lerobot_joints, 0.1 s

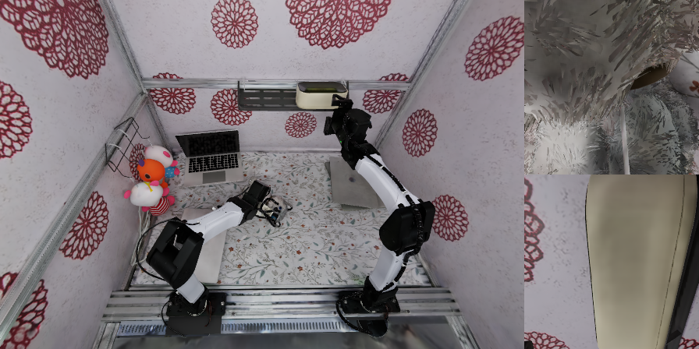R joints 13 107 105 3 8 90, 573 -191 425, 100 9 1, 1 0 -100, 92. L joints -36 93 59 -19 -22 92, 365 114 116, 68 -4 -73, -61 52 -60, 64. Camera -138 91 892, 64 -2 -77, -2 -100 1
{"right_j1.pos": 13.0, "right_j2.pos": 107.5, "right_j3.pos": 104.6, "right_j4.pos": 3.0, "right_j5.pos": 8.4, "right_j6.pos": 90.4, "right_grip.pos": 99, "left_j1.pos": -36.5, "left_j2.pos": 92.8, "left_j3.pos": 59.0, "left_j4.pos": -19.2, "left_j5.pos": -21.9, "left_j6.pos": 92.5, "left_grip.pos": 70}

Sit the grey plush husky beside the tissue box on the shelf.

{"right_j1.pos": 13.0, "right_j2.pos": 107.8, "right_j3.pos": 104.7, "right_j4.pos": 2.8, "right_j5.pos": 8.4, "right_j6.pos": 90.4, "right_grip.pos": 100, "left_j1.pos": -36.4, "left_j2.pos": 91.8, "left_j3.pos": 61.4, "left_j4.pos": -22.4, "left_j5.pos": -21.8, "left_j6.pos": 92.3, "left_grip.pos": 27}
